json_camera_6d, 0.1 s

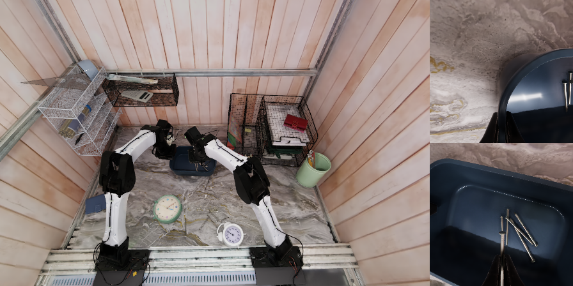R -91 83 961, -22 33 92, 96 -7 26, 2. L -230 80 1005, 19 53 83, 98 -8 -18, 5. Camera 882, -1 -63 -77
{"right": {"position": [-0.091, 0.083, 0.961], "rotation": [-0.154, -0.941, 0.301, 0.963, -0.075, 0.259], "gripper": 0.002}, "left": {"position": [-0.230, 0.080, 1.005], "rotation": [0.025, -0.846, 0.533, 0.981, -0.082, -0.175], "gripper": 0.005}}

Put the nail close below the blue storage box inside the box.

{"right": {"position": [-0.094, 0.102, 0.999], "rotation": [-0.170, -0.936, 0.308, 0.958, -0.084, 0.276], "gripper": 0.000}, "left": {"position": [-0.230, 0.084, 1.007], "rotation": [0.014, -0.841, 0.541, 0.984, -0.084, -0.156], "gripper": 0.000}}
